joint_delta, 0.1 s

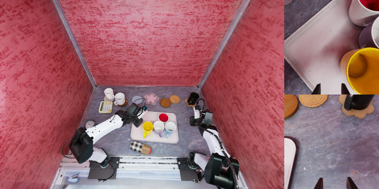R joints -15 61 32 -19 -11 -11, 294 -356 111, 70 -1 -72, 0 -100 0, 32. L joints -41 82 60 -36 3 4, 261 61 135, 35 -38 -85, -73 -69 1, 29. Camera -149 37 928, 64 1 -76, 1 -100 0

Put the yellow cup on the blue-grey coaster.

R500500500500500500499 L488480483517507510501
